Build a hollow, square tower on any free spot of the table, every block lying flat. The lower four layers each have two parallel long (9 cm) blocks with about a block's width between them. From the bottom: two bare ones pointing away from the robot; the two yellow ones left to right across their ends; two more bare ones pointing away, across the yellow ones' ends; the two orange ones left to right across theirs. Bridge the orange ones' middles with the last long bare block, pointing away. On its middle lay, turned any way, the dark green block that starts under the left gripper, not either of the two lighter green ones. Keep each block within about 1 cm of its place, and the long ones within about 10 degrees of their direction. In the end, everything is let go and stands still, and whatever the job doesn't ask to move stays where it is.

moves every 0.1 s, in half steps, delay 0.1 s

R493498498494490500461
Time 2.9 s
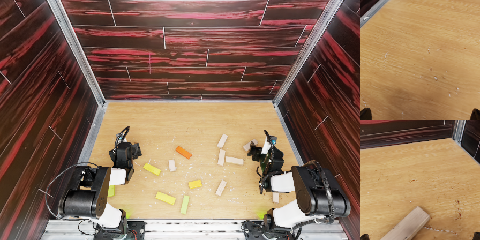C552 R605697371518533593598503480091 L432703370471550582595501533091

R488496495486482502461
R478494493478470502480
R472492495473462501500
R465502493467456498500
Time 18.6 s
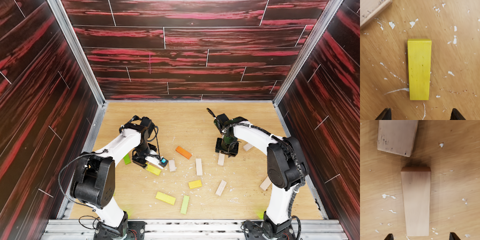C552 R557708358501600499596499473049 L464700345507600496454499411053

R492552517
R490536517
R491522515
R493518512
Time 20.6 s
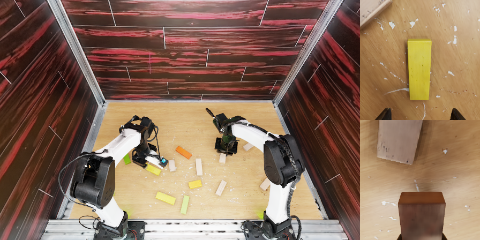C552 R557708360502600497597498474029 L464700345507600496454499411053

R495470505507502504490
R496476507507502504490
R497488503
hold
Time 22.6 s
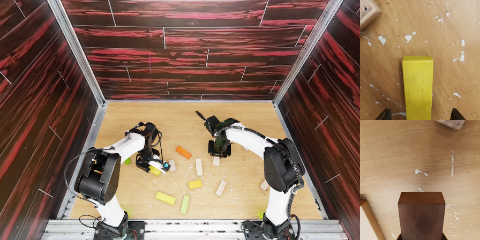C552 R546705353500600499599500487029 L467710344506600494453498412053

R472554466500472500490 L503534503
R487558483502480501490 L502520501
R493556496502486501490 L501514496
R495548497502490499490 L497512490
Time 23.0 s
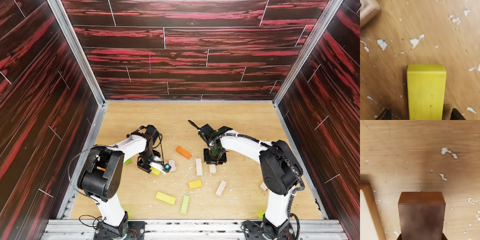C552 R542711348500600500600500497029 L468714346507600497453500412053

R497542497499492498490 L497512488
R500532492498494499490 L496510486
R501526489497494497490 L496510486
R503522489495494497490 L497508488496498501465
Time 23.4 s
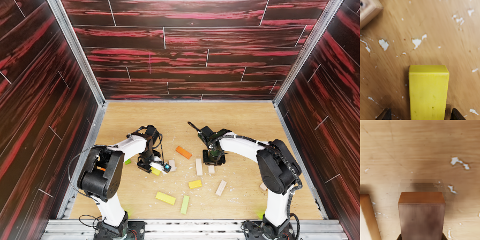C552 R541714349498600502600502498029 L468715346507600497454501411053

R505520486495494495490 L498506494498500501465
R507520486495494495490 L499474498500500500481
R507520486495494495490 L499444498500500500490
R505518486495494495490 L499422498500500500490
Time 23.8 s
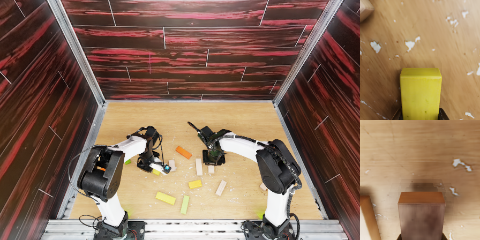C552 R541715349498600502600502499029 L467715344507600495454499411029

R504512491497496497490 L501404504504500499490
R501504496499498498521 L501422504
R502502499500500500521 L499450496
R501472502500500500515 L498472492
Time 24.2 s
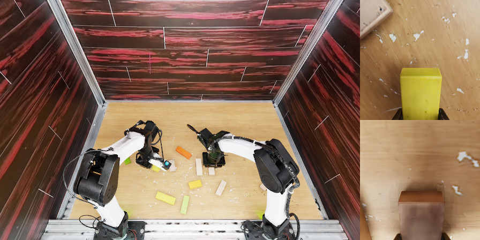C552 R541717347500600499600500501041 L467706345507600496454500411029

R501442502 L499478496
R504416501502502499500 L501478502
R507396502504506501500 L501478504
R531402494504516501500 L502480506
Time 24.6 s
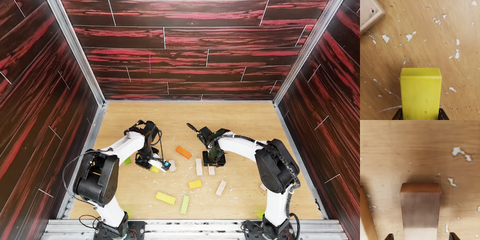C552 R541712347501600498600499502048 L467705344506600494454497411029

R558416485502526501500 L502482506
R579440477500532500500 L501490504
R592460472499538498500
R593476467498538499495
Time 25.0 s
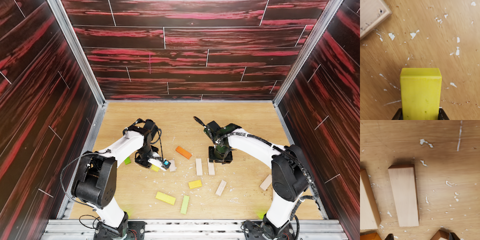C552 R548702346499600500600501493048 L467703344507600496454500411029

R587484469499538498495
R586484473502538499500
R585484476502538501500
R585484476504536501500
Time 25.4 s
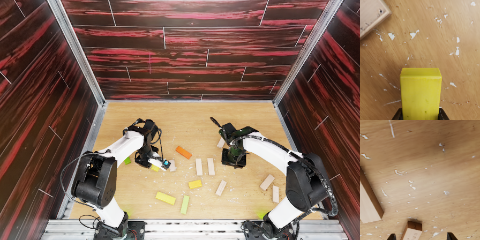C552 R562701341501600498597499476045 L467703344507600496454499411029

R583484476504536501500
R580486475504536501500
R580488475504534501500
R582490474502534499500
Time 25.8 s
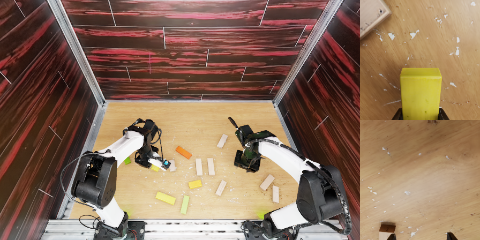C552 R576700337500600499591499459045 L467703344507600496454499411029

R582490472502534499500
R582490472502532499500
R577490470502528499500
R554490478502518499500
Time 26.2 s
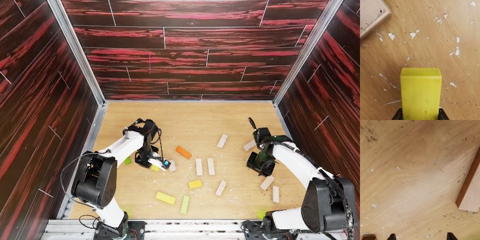C552 R589700333500600499582500442045 L467703344507600496454499411029

R544492480500514500500
R541494481500514500500
R542496481500516500500
R538494480502514499500
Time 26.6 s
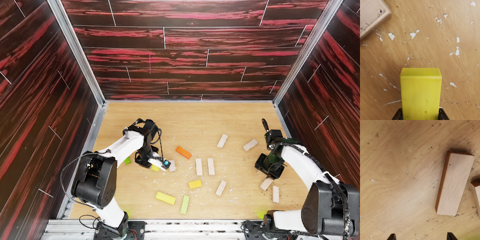C552 R597700331500600499576499435045 L467703344507600496454499411029

R523492486502508499500
R518494489502506499500
R516496492502508499500
R520498489502510499500
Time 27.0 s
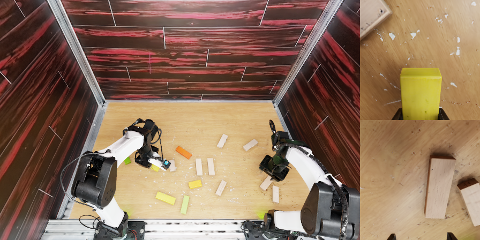C552 R601701330500600499573499431045 L467703344507600496454500411029

R520500491504510499500
R521500492504508499500
R520498497506508498500
R516494500506506498500
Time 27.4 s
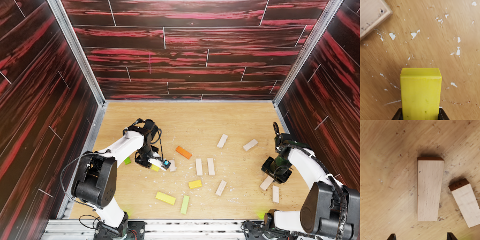C552 R603702328500600497570498429045 L467703345507600496454500411029

R511492501506504498500
R507492502506504498500
R504492501506504498500
R506492500506504498500
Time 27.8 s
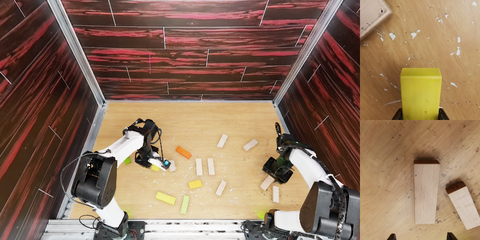C552 R604702328500600498569499428045 L467703345507600496454500411029

R504492501
R502496501
hold
hold
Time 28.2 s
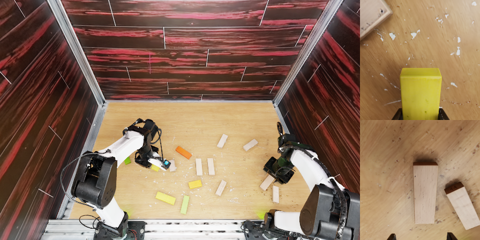C552 R605701328500600500569500427045 L467703345507600496454500411029

hold
L519492501500496500490
L536486505500492500490
L563484510499488498490
L579488510498482499490
L584496507494478502490
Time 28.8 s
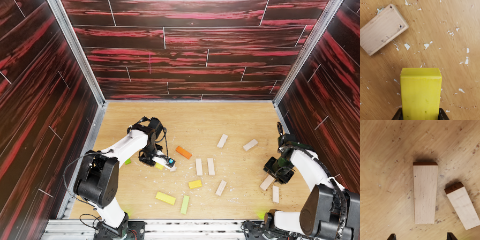C552 R605701328500600500568500427045 L474701346508600499455502411029

L584498505494474502490
L583500507494472502490
L581500508494470502490
L581500508494470502490
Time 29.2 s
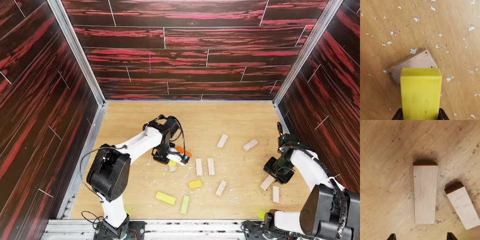C552 R605701328500600500568500427044 L489700349508600499462502407029

L583500507496472501490
L583500507496472501490
L581502508496472501490
L581502508497472503490
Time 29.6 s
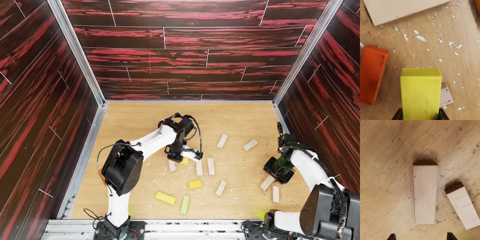C552 R605701328500600500568500427044 L503700351509600499472502404029

L581502508495472503490
L581502508495474503490
L578504506497474505490
L574510506495474505490
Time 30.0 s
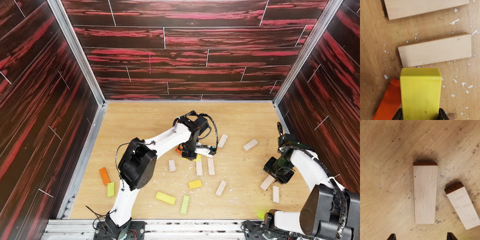C552 R605701328500600500568500427044 L518699354511599500482502402029

L574514506495474505490
L566530506495474505490
L555548504496474507490
L529558499496480507490
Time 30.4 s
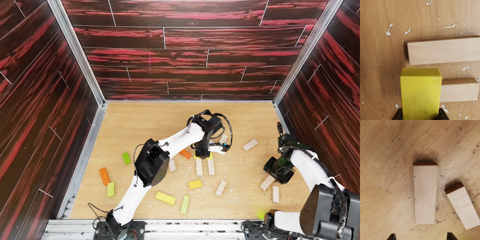C552 R605701328500600500568500427044 L532701356512599501492501400029

L510562499498486507490
L499548502502490506490
L497538505503494503490
L500528506503496503490
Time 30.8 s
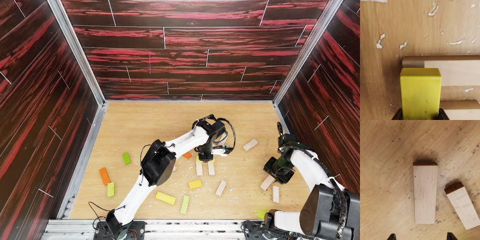C552 R605701328500600500568500427044 L534708355509600498498498400029

L500522506
L499520504
L497518505
L497518503
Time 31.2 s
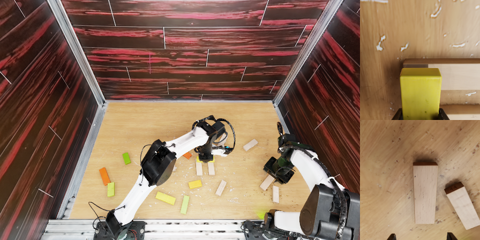C552 R605701328500600500568500427044 L535709355510600499499499400029

L497518503
L497518503
L496514501
L498510499501500502522
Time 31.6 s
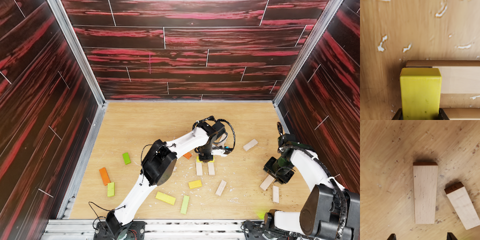C552 R605701328500600500568500427044 L534711355509600500500500400029

L498504499501500502522
L499472498500500500516
L501440498
L497416495
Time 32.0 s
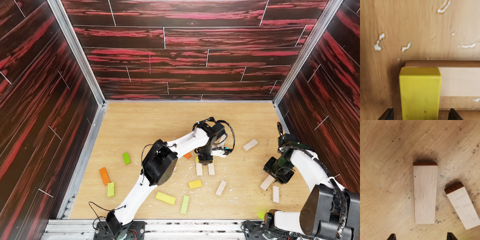C552 R605701328500600500568500427044 L534711355507600500500500400049

L494402491
L467422469499506502500
L448432452499510502500
L434442439501514502500
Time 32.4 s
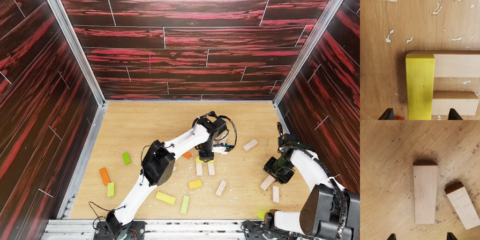C552 R605701328500600500568500427044 L533703354506600499500499400049

L437442442506516498500
L448448452509518494500
L451458455510520491500
L451468455508520492500
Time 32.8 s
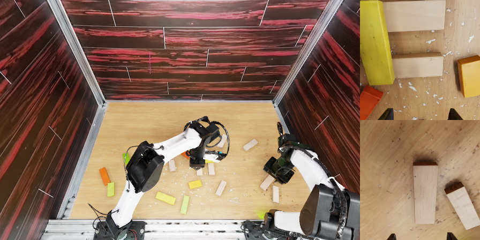C552 R605701328500600500568500427044 L521700343502600496495496400049

L449470454509520494500
L451470455509520494500
L450470453509520494500
L449472454509520494500
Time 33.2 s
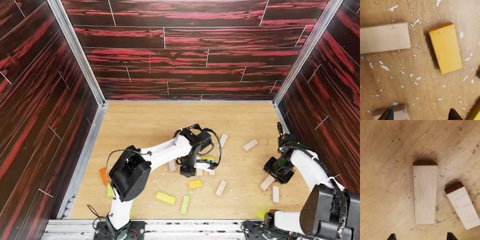C552 R605701328500600500568500427044 L510699334500600496487496401049

L446474452507520494500
L446476452507520494500
L446478450507520494500
L445480448505520497500
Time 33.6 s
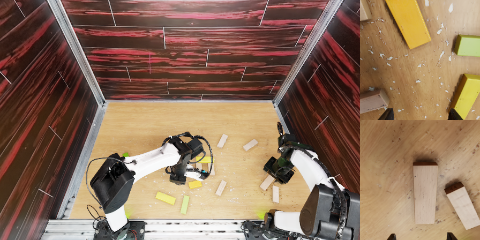C552 R605701328500600500568500427044 L501698325499600497480497402049

L446482452505518497500
L465484468505514497500
L468488471505514497500
L473492474503512497500
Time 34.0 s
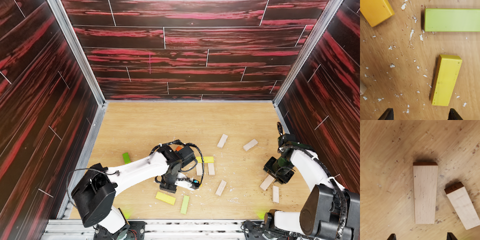C552 R605701328500600500568500427044 L492698318499600498474498403049

L468494471503512497500
L473492476503512497500
L484490486503510495500
L489492490503508495500
